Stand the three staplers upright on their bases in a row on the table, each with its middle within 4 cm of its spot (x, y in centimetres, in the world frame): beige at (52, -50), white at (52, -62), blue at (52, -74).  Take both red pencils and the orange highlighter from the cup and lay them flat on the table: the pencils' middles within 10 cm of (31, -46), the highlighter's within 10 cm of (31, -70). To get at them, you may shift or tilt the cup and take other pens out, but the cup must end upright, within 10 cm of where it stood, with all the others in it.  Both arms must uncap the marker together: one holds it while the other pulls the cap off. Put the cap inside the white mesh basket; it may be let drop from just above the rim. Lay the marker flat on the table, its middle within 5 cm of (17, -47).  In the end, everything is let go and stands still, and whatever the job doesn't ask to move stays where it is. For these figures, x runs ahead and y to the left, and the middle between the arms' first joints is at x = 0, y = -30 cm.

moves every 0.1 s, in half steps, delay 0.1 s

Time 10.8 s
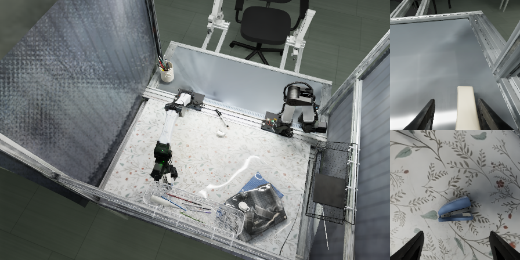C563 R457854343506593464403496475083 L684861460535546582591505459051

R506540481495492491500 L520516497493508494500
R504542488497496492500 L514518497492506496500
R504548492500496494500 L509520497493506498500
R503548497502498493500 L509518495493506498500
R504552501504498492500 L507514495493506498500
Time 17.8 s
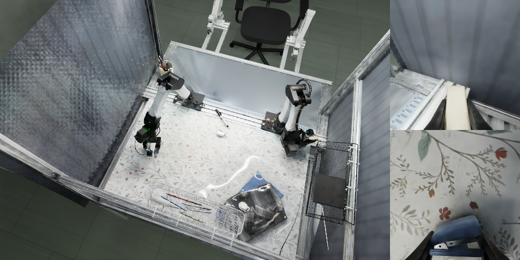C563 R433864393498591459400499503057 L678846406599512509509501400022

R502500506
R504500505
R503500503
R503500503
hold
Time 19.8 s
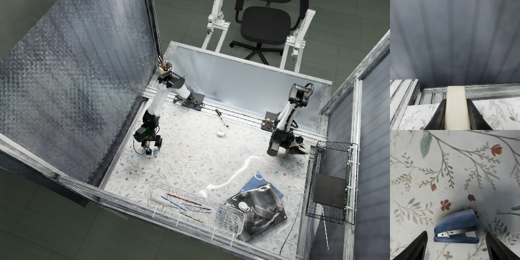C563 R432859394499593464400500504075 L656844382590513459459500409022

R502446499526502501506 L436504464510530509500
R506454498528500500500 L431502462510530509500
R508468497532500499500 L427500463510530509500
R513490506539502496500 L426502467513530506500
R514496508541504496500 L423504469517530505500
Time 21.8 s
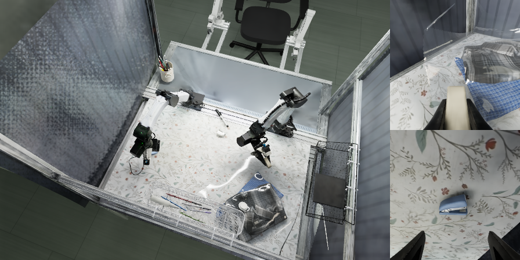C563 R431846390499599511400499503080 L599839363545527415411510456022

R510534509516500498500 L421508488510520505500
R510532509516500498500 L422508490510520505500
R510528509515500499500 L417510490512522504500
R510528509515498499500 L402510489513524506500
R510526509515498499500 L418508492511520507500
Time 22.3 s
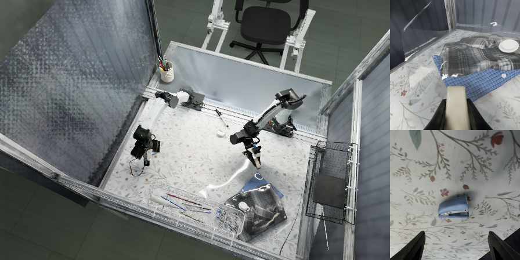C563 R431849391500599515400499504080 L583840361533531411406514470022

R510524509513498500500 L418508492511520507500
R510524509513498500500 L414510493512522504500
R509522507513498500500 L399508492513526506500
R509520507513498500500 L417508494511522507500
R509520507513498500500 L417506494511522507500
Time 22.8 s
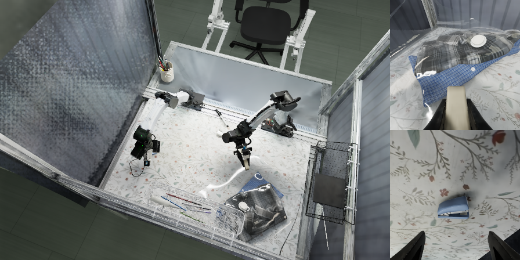C563 R431850391500599516400499504080 L567840360523536410403515482022

R508516505510500498500 L412506492511524507500
R506506504506500500500 L395506492511526507500
R501496504 L412504494509522507500
R498494501 L412502494509524507500
R498494501 L410502493509526507500
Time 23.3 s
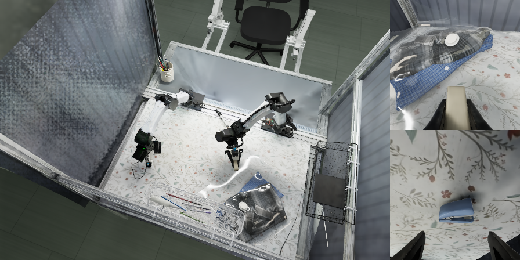C563 R433853392500598521400499503080 L553840359512540409401515494022

R499494498 L395500492510528509500
L411500494510524509500
L408498493508526510500
L404498493508528510500
L390498491508532510500
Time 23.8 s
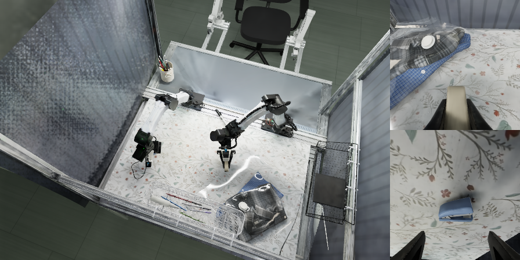C563 R432853392500598521400499503080 L539840358501544410401515506022

L406498494508526510500
L406496494506528511500
L401496492506530511500
L388496490506532511500
L405498492506528511500
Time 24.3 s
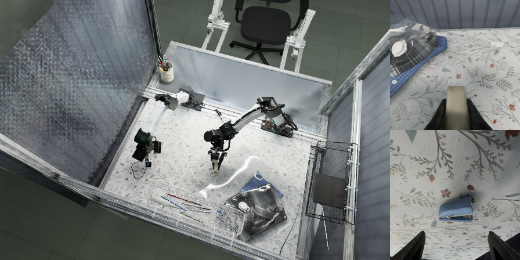C563 R432853392500598521400499503080 L524840356489548413403513519022

L404498493504530511500
L401500492504532511500
L385502489505534513500
L405500490503528514500
L407504491502530512500
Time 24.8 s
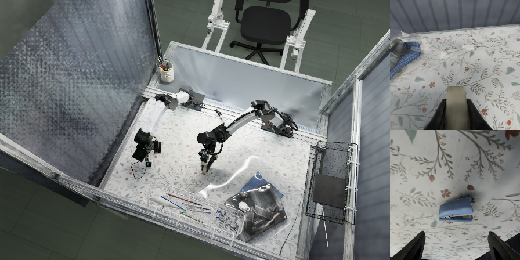C563 R432853392500598521400499503080 L510842355478550416406511532022

L405506490502532512500
L388510486501536515500
L409506489501530515500
L411512490501532515500
L410516488501532515500
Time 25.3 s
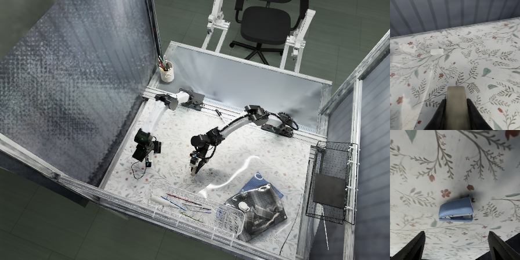C563 R432853392500598521400499503080 L494846354464552422412509547022

L396520483500536517500
L418514485499528515500
L423524488499530515500
L424524491499530515500
L419522487498532518500
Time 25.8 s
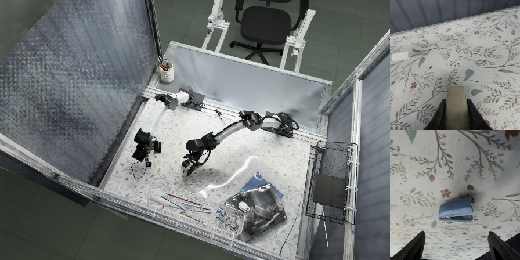C563 R432853392500598521400499503080 L481854353454553429419507559022

L426522489498530518500
L437516491497526516500
L444506493498524518500
L450498493496522518500
L455492493496520518500
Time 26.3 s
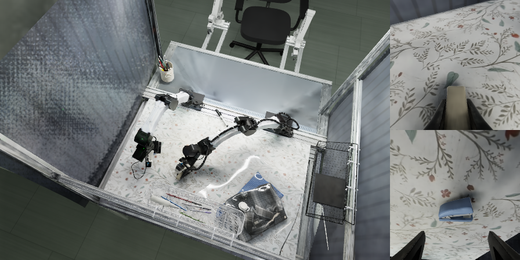C563 R432853392500598521400499503080 L473863352446554435426506567022

L461490491496516518500
L463490492495516517500
L465496492497516516500
L466500493497516514500
L469502492498514513500
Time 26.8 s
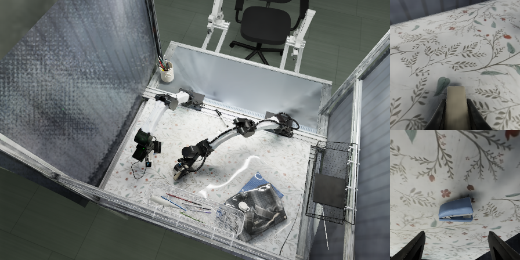C563 R432853392500598521400499503080 L469864352441552438430504571022

L475502494498512511500
L481500494498510511500
L483500495499510509500
L483500495499510509500
L483500495499510509500
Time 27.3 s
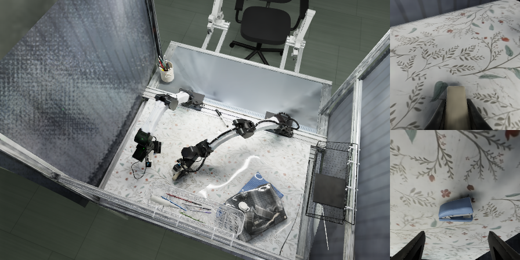C563 R432853392500598521400499503080 L468864352439551439431503572022

L486500497499508509500
L490500497498506507500
L494500500
hold
hold
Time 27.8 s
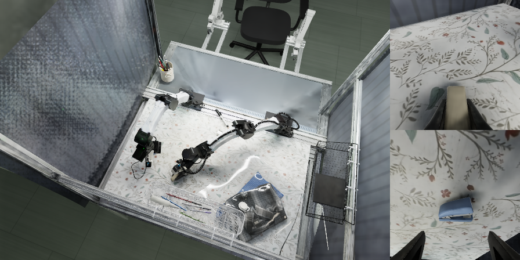C563 R432853392500598521400499503080 L466864351435548441434501575022

hold
hold
hold
R501506502502500499500
R501514502504502499500
R500530506508502499500
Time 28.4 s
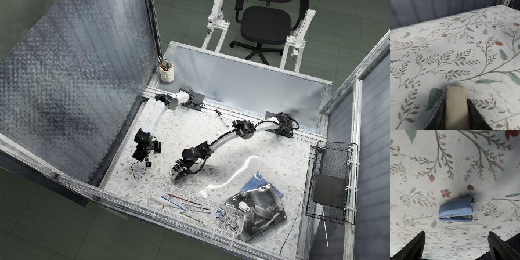C563 R432853392500598521400499503080 L465864351434547442434500575022

R501542508512504498500
R501546508514502497500
R501554508516502496500
R502562510516502496500
R503560509516502498500
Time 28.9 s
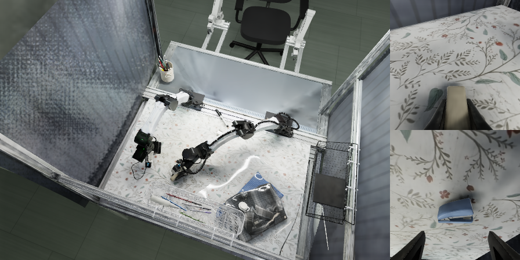C563 R432854392500597523400499504080 L465864351434547441434500575022

R503556508515502499500
R503552508514502497500
R503556509514502497500
R502556510514502497500
R502554510514502497500
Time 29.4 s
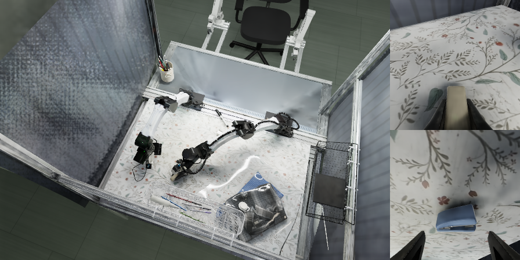C563 R432858393500597526400498506080 L465864351434547441434500575022

R502550510511500496500
R503546509511500496500
R503542509509500497500
R503540509509500497500
R503540509511500496495
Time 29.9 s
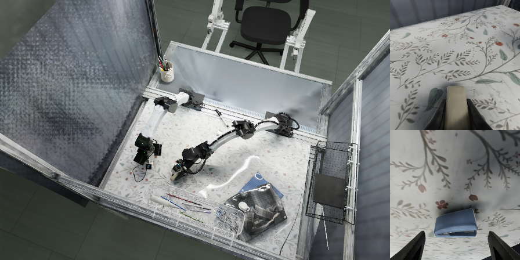C563 R432860393500596527400498506080 L465864351434547441434500575022

R503536508509500497495
R503532508509500497492
R501518504506500498492
R500506500502500499492
R499498498500500500492
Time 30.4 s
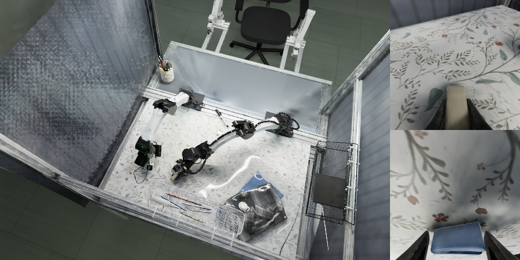C563 R433865394502595531400500506069 L465864351434547441434500575022

R499496498500500500492
R499496498500500500492
R500498500500500500492
R501500504500500500492
R501500504502500499492
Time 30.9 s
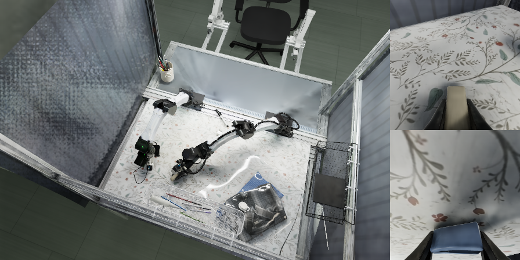C563 R432864393501595531400499506057 L465864351434547441434500575022

R501500504502500499495
R501500504502500499495
R501500504502500499506
hold
hold
hold
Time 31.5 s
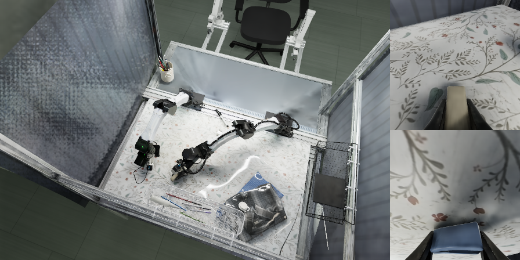C563 R432864394501595531400500506057 L465864351434547442434501575022

hold
R500486500496500499500 L500500500502500499523
R500470500490500502500 L500500500500500500523
R496444495477500502500 L499496498500500500513
R491418488463500503500 L501496496
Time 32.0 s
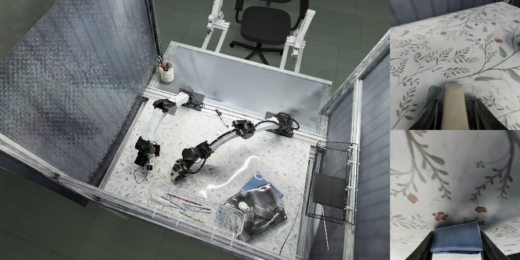C563 R433864395502595532400500506057 L466865352434548442434501575044

R480410469445502507500 L504482501499502498500
R468412452433502508500 L508468505498506494500
R459432445431502508500 L518446519495516487500
R456454437432500506500 L522422530492524484500
R464468443444498505500 L514418527491522488500
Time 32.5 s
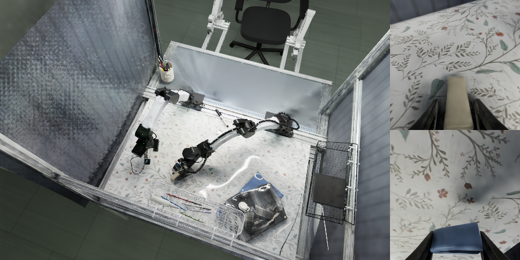C563 R431854394500600509400499508057 L469865354437554444436505577044

R465466438441498507500 L509404537488530491500
R461456435435498509500 L507396549486536492500
R464448443441498509500 L503406542488530496500
R458440437436498511500 L499404549489534500500
R453440430430498513500 L501412561490540497500
